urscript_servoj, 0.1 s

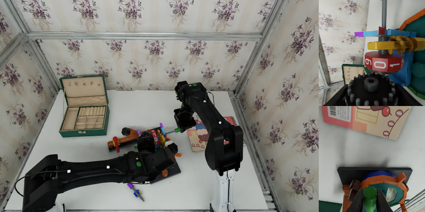R joints 16 119 112 -84 -5 87, 368 -177 139, -4 9 -100, -94 -34 0, 18. L joints -69 103 74 -29 -59 29, 282 -26 173, 90 5 -43, -41 -16 -90, 69. Camera -113 -62 867, 65 -1 -76, 0 -100 2
servoj([0.2734, 2.0748, 1.9490, -1.4719, -0.0903, 1.5111]) # right
rq_move(204) # right
servoj([-1.2047, 1.7964, 1.3000, -0.4990, -1.0302, 0.5082]) # left
rq_move(58) # left

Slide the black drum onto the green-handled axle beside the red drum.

rq_move(255) # right
servoj([-1.1900, 1.7990, 1.2681, -0.4519, -1.0165, 0.5340]) # left
rq_move(176) # left
